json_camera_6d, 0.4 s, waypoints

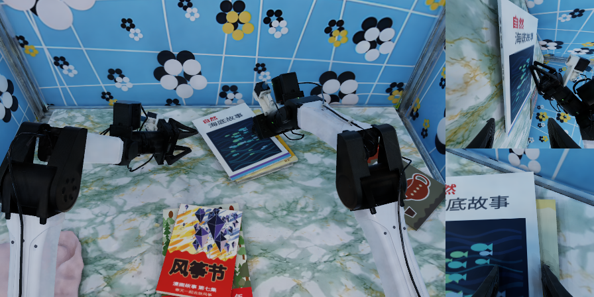R 113 -59 996, -32 12 94, 90 -29 34, 45. L -88 -20 905, 81 -5 58, 33 -78 -53, 58. Camera 716, 0 -68 -73
{"right": {"position": [0.113, -0.059, 0.996], "rotation": [-0.315, -0.949, 0.013, 0.895, -0.292, 0.337], "gripper": 0.045}, "left": {"position": [-0.088, -0.020, 0.905], "rotation": [-0.476, -0.627, 0.617, 0.334, -0.778, -0.533], "gripper": 0.058}}

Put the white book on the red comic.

{"right": {"position": [0.109, -0.048, 0.992], "rotation": [-0.309, -0.951, 0.023, 0.883, -0.278, 0.379], "gripper": 0.045}, "left": {"position": [-0.078, -0.037, 0.949], "rotation": [-0.462, -0.629, 0.625, 0.341, -0.777, -0.529], "gripper": 0.059}}
